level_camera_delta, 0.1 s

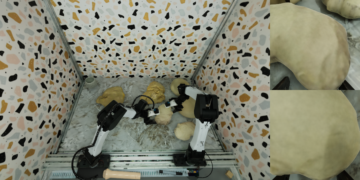R 318 847 502, -36 93 -9, -30 -2 95, 70. L 173 860 418, 83 55 -4, -3 -2 -100, 71. Camera 878, 1 77 64, 100 -2 0

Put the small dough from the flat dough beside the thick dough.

R482523470484496506499 L515479519513497489499
